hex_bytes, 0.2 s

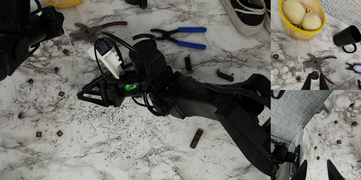R -128 763 277, -96 28 -8, 17 76 63, 34. L -203 729 458, 27 68 68, 91 -41 5, 14. Camera 858, -1 94 35, 100 1 0

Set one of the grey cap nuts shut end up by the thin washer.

7326F59ED7116504059AB92E6218C0B61658595FFF
